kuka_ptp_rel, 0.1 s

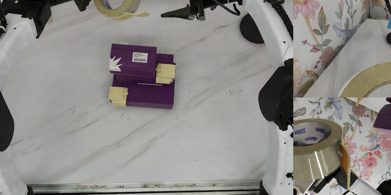R joints 12 131 127 -58 -70 97, 459 -50 242, -3 95 -30, -92 -15 -37, 37. L joints -9 116 96 -2 46 26, 540 94 251, 52 -81 -27, -85 -49 -18, 22. Camera -1 5 851, 35 -1 -94, -2 -100 0

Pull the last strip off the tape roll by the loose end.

R: PTP_REL {A1 0.52, A2 -1.07, A3 -3.74, A4 4.55, A5 0.16, A6 2.08}
R: GRIP(39.1)
L: GRIP(0.0)
